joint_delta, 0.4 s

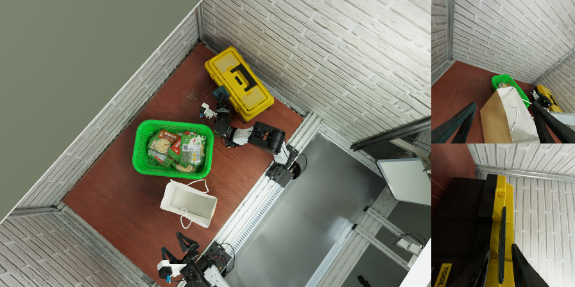R joints 16 112 44 66 73 -93, 418 -355 153, 54 -84 0, 8 5 100, 33. L joints -5 29 66 -48 9 -27, 185 258 393, 95 -23 -21, -11 -87 47, 88. Camera 171 26 1443, 11 -14 -98, -78 -62 0

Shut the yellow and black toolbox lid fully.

R561463468454538545501
